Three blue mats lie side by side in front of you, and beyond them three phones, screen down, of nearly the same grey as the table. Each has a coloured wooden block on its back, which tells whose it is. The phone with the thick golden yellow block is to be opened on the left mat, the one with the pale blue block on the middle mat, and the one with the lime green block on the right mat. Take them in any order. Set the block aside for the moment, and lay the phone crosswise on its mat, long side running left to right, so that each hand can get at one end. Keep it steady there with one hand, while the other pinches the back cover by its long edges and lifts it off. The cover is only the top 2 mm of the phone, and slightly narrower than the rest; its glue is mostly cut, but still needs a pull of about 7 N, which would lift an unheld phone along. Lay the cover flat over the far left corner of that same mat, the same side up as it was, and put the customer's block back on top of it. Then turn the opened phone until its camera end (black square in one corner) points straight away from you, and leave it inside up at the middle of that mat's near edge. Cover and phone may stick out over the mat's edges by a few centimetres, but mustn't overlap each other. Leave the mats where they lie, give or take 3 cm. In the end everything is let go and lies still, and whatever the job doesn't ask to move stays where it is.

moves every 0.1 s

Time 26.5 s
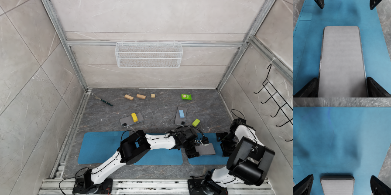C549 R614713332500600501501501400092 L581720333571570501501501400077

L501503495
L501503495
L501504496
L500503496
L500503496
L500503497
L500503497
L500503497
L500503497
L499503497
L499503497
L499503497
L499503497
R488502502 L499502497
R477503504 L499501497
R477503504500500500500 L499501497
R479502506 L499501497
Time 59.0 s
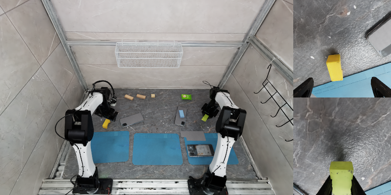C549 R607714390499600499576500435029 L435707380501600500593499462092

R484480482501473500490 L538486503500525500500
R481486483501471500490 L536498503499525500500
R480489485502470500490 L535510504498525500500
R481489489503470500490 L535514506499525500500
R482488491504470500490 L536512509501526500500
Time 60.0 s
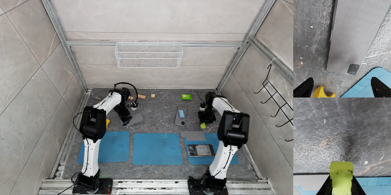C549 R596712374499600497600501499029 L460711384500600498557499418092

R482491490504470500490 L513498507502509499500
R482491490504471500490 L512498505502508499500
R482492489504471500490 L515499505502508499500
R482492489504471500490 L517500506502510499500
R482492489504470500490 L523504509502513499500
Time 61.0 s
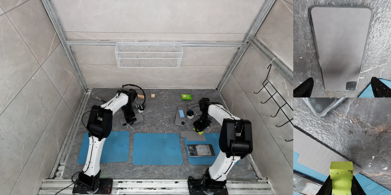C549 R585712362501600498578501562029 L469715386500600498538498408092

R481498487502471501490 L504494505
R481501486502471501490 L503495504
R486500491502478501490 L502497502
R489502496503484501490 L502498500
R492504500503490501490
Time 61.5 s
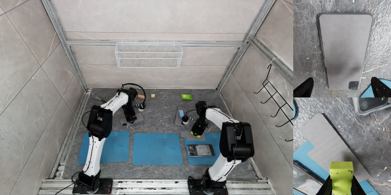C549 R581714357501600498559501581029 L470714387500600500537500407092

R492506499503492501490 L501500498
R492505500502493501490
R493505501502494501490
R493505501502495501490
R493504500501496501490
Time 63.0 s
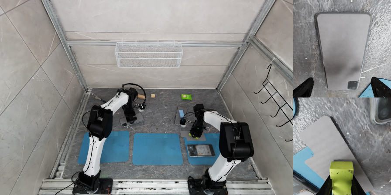C549 R579719357501600501552499586029 L470714387500600499537499407092

R498500499
R498500499
hold
hold
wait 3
R500499499499500500540 L506506502501501500500
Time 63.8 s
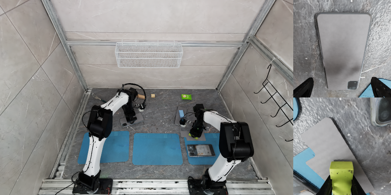C549 R579719357500600501552499586036 L470714387500600499537499407092

R500499499499500500540 L513511503
R501499499500500500540 L512514504
R500499501500500500525 L508515504
R501485501500500500518 L502511505
R501472501500500500506 L499509504
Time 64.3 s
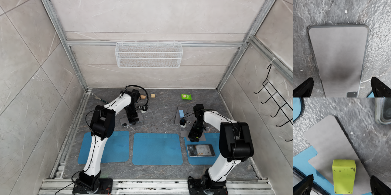C549 R579718356500600498552501586092 L474718387500600500534500406092

R506468490501492500500 L498510502
R511470479502484500500 L497511500
R516480465501478500500 L497511500
R520491458499475500500 L497512500
R520500460498474499500 L497512500
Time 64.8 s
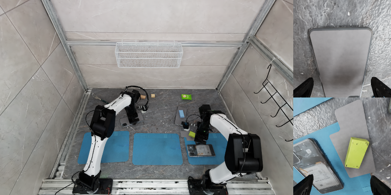C549 R583710346500600501533500594092 L474719388501600501534501406092

R517502467499475499500 L496512499
R514503474500478499500 L496510499
R510501485500485500500 L496509499
R509503488500488500500 L496508499
R508503490500489500500 L496508499
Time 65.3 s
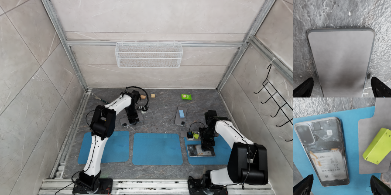C549 R587711338500600499512501599092 L474720388501600501534501406092

R508505487500490500500 L496507498
R507503490501492499500 L496507498
R507503492502493499500 L496506499
R507503494502494499500 L498503500
R508503494502494499500
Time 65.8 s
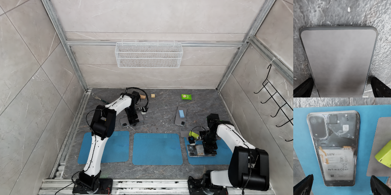C549 R588712333500600498502502600092 L474722387501600500535500406092

R507503494502494499500
R506502496502496499500
R505501498
R504500501
R504500501
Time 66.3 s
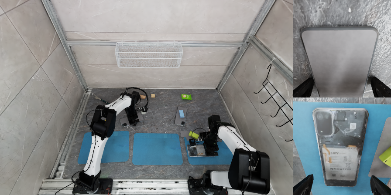C549 R589712332500600499497501600092 L474722387501600500536500407092

R504500500
R504500500
R503501500
R502501500
hold
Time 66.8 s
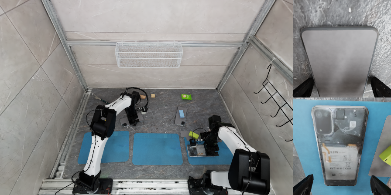C549 R589713332500600500497500600092 L474722387501600500536500407092

hold
hold
R491505498 L499500500499501500464
R480511496499501500500 L500500500499501500464
R482513496 L500500500500501500480
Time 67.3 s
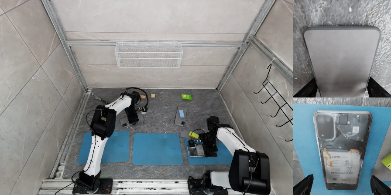C549 R587715331500600499496501600092 L474722387500600500536500407077

R489511499 L501500500500501500480
R497509503501504500500 L500500500500501500480
R498509503501504500500
R498508502 L500486500
R498508501 L500472500
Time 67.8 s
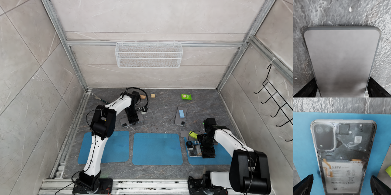C549 R585717331500600501498499600092 L474722387500600500536500407077

R498507501 L499460498500497500490
R498508501 L498449497501494499490
R498507500 L496454492501487499490
R498507500 L493458486501480499490
R498506500 L492462483503474498490
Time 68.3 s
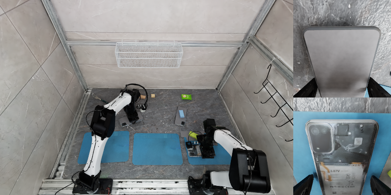C549 R585719331500600501498499600092 L473716385498600495545497411077

R498505500 L491463482504472498490
R498504500 L491466483506470497490
R498503499 L492470487507469497490
R498503499 L492473489507469497490
R498502499 L493474492507469497490
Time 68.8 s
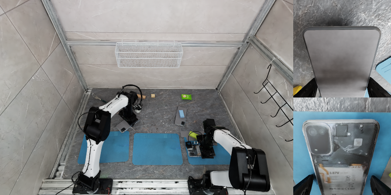C549 R585720331500600500499500600092 L469712376497600493572497431077

R498501499 L494475493508469497490
L494476491508469497490
L494476490508469497490
L494476491508468497490
L494476492508468497490
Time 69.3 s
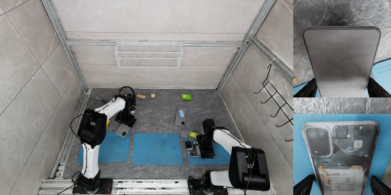C549 R585720331500600500500500600092 L465711369497600493591500459077

L493477492508468497490
L493478491507469497490
L493479490507469497490
L493480490507469497490
L493481489507468497490
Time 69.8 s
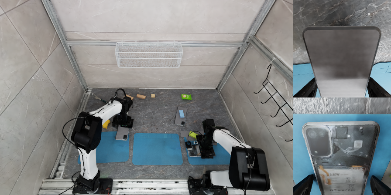C549 R585720331500600500500500600092 L462710363498600494600502493077

L493481490507468497490
L493481490507468497490
L493482490507469497490
L493483489506469497490
L493483489506469498490
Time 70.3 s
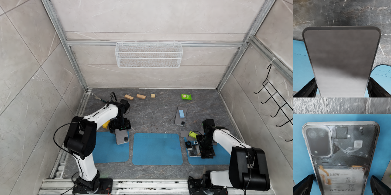C549 R585720331500600500500500600092 L458709357498600495596503528077

L493484489506468498490
L493485488506468498490
L492485488506468498490
L492486488505469498490
L492486488505469498490
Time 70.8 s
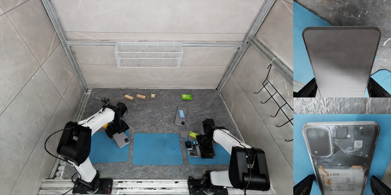C549 R585720331500600500500500600092 L455709351499600496580504560077

L492487488505469498490
L491487487505469498490
L491487487505468498490
L492488486505468498490
L492489486504469498490
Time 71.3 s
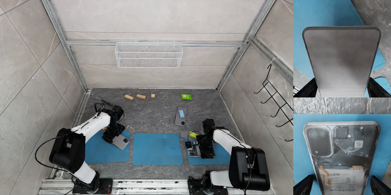C549 R585720331500600500500500600092 L451708344499600497555503584077

L492490486504469498490
L491490486504469499490
L491491485504469499490
L491496485503469499490
L491501484503468499490
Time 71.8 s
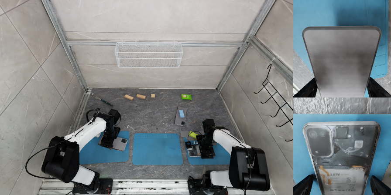C549 R585720331500600500500500600092 L448708338499600497523503597077

L491511486503471499490
L493516489503474499490
L495515495504479499490
L499512501505486498490
L501510505506491498490
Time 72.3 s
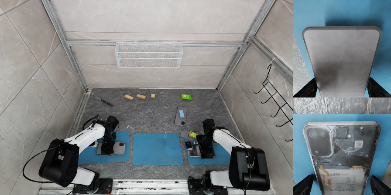C549 R585720331500600500500500600092 L445716332499600496499504600077

L501508506506494498490
L501507506505495498490
L500506505504496499490
L500506504503497499490
L500506503502497499490
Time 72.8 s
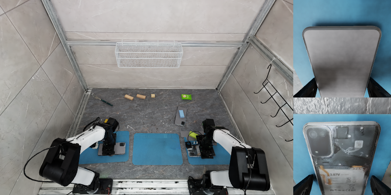C549 R585720331500600500500500600092 L446720333500600499496501600077

L500503502502497499490
L500502502502498499490
L500502502
L500502502
L500502502
L500501502
L500501502
L500501502
hold
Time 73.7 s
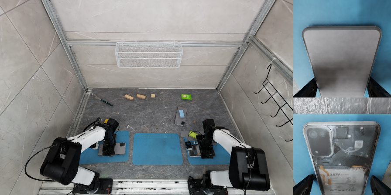C549 R585720331500600500500500600092 L446721333500600499495501600077

hold
hold
R500500501500499500464 L500500501501499500517
R500500501500499500464 L500500501501499500517
R500500500500500500480 L500500501501499500514
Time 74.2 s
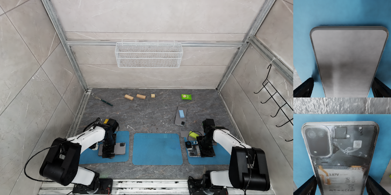C549 R585720331500600500500500600077 L446721332501600497495503600091

R500500500500500500480 L499501506503499500500
R500500500500499500480 L487492505503499500500
L475484504503499500500
R500487500500501500490 L466485504503500501500
R501473500 L464487496501504502500
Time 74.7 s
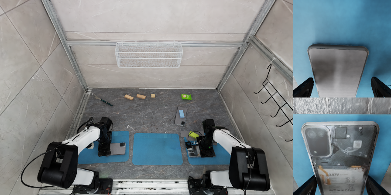C549 R585720331500600499500501600077 L440719335502600501489499599092

R503467500500509500490 L476493492499506502500
R506465503502517500490 L487497491498507502500
R509476499501524500490 L496499490497506501500
R510484495500528500490 L499499492498505501500
R511490496500530500490 L499499493498503501500
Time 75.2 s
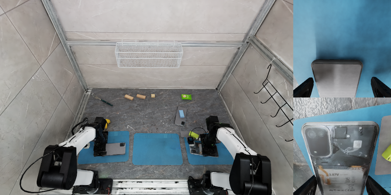C549 R586711329500600498518502598077 L434719334501600502492498600092

R511491499501530500490 L500499494498503501500
R512492502502531499490 L499500495
R512492503503531499490 L500500495
R512492503504531499490 L499502495
R512493503504531499490 L499502496
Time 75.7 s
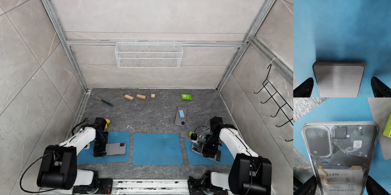C549 R590711327499600497550503587077 L434719334501600501492499600092

R512493503503531499490 L499501497
R512495502502531499490 L500500497
R512495501502531499490 L500499497
R512495502503531499490 L500499497
R512495502503531499490 L499499496
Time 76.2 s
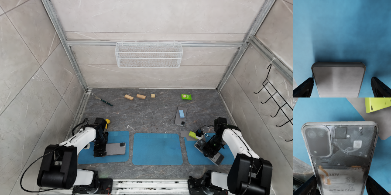C549 R593711326499600497576502565077 L434720334501600501492499600092

R512495501503531499490 L499499496
R512495501503531499490 L499499496
R512495501503531499490 L500499496
R511497501502531499490 L500499497
R511498501502531499490 L500499498
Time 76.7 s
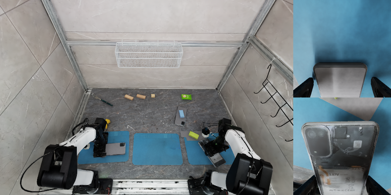C549 R597710325499600498593502536077 L433720333500600500494500600092

R512503501503531499490
R512508500502531499490
R510514501502525499490
R508515504503518498490
R507515507503512498490
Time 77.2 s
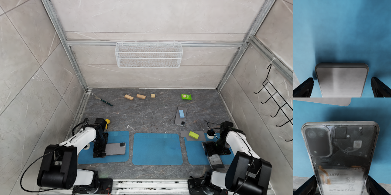C549 R598714323498600497600502509077 L433720333500600500494500600092

R508512508504509498490
R508510508504507498490
R508509508504507498490
R507509507503506498490
R506508507503505498490
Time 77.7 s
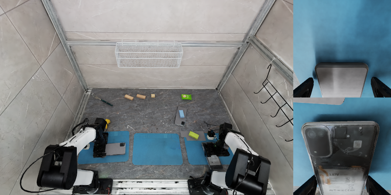C549 R599718324499600497600501505077 L433720333500600500494500600092

R506508506503505498490
R506505506503504498490
R506503506503504499490
R506501506503503499490
R506501506503503499490
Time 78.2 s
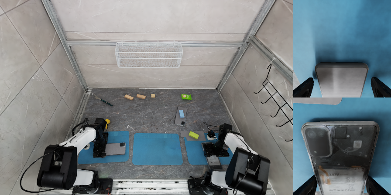C549 R599720324499600498600501503077 L433720333500600500494500600092

R505501505502503499490
R505501505502503499490
R504500504502503499490
R503500504
R503500502
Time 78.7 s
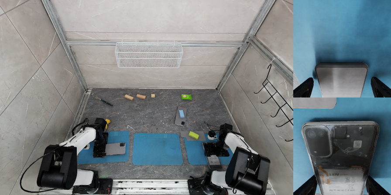C549 R600720325499600500600501501077 L433720333500600500494500600092

R502500501
hold
hold
hold
R500499499499499500516
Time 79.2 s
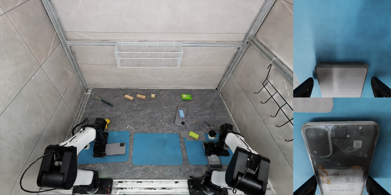C549 R600720325500600500600500500078 L433720333500600500494500600092

R500499499499499500516
R500499500500499500514
hold
R498486500
R496473501
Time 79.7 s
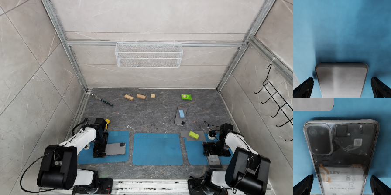C549 R600719325499600500600501500092 L433720333500600500494500600092

R485468505503494499500
R473470507505491499500
R461481504505487501500
R458488503504488502500
R458493506505489503500
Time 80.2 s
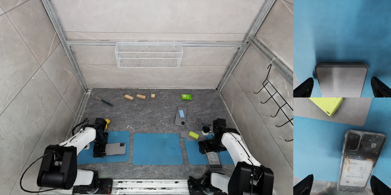C549 R589710328500600506599498517092 L433720333500600500494500600092

R456497507506489503500
R455499507507489504500
R455501506507489504500
R456501508508489505500
R456501510509489505500
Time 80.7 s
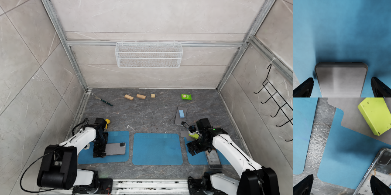C549 R572709330496599512593499536092 L433720333500600500494500600092

R456501511509489505500
R455500511510489506500
R455500512509489506500
R454501511509489506500
R454502511508488507500
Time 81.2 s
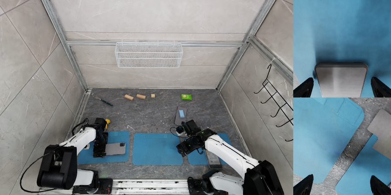C549 R556710331489598518585500553092 L433720333500600500494500600092

R453500513509488507500
R452498514510488508500
R450496513510487509500
R448494515510487510500
R447492515510487510500
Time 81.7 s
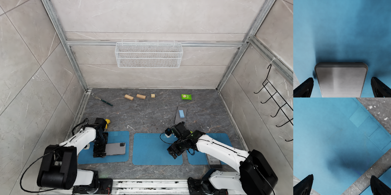C549 R541712332482596520573500568092 L433720333500600500494500600092

R444490516510486511500
R443489515510485512500
R442489514510485513500
R442489512510483513500
R441489510509483513500
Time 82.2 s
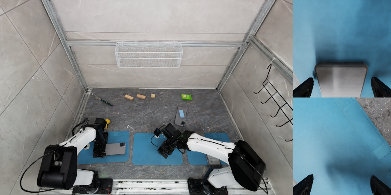C549 R524713334471593522561500579092 L433720333500600500494500600092

R440488510509482514500
R439487509509482514500
R439487508509481514500
R439487507508481514500
R439486506508481515500
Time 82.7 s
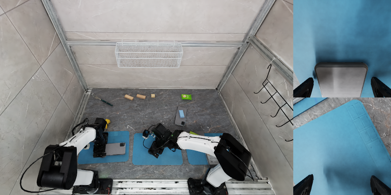C549 R507714335459589519545502589092 L433720333500600500494500600092

R439486504507481515500
R439486503507481515500
R438486502507480515500
R439486501507480516500
R439485499506480516500
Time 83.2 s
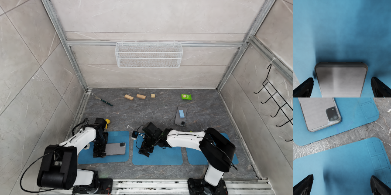C549 R490714336448584512526502596092 L433720333500600500494500600092

R440485498505480516500
R453484498505485514500
R456485497504485513500
R459486496504486512500
R457487497504486512500
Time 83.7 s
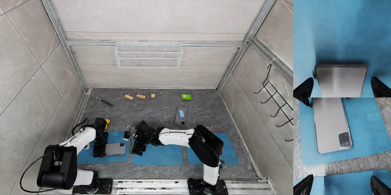C549 R477714336439579505512503599092 L433720333500600500494500600092

R466488496503489511500
R470488495503490510500
R472488496503490510500
R470488496503490510500
R472488496503491510500
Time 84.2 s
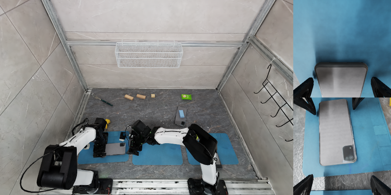C549 R471714336436577500504503600092 L433720333500600500494500600092

R474489495503492509500
R475488496503492509500
R474488496503492509500
R475488497503492509500
R478488496503493509500
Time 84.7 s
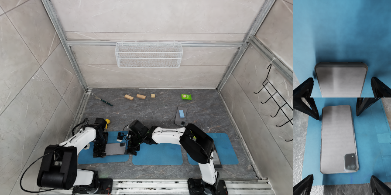C549 R467715335435576497500503600092 L433720333500600500494500600092

R482488496503494508500
R483488496503495508500
R484488497503495507500
R484488497503495507500
R486490497502496506500
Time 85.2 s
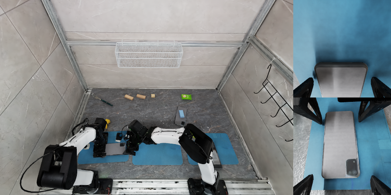C549 R464713335432573496496502600092 L433720333500600500494500600092

R491493499501498505500
R496497500
hold
hold
R502503500
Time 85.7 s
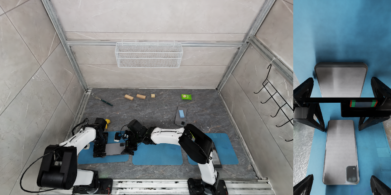C549 R462711334429570496494501600092 L433720333500600500494500600092

R502503500
R502502500
R502502500
R502502500
R502502500
R502502500
R502502500
R492504499
R482507498
R482506498
R478502498501500500500
R479497500
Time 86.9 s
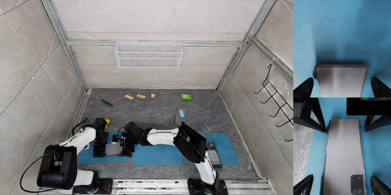C549 R457715333430571494493502600092 L433720333500600500494500600092

R478496503
R485498502
R493504501
R497506502
R498507502
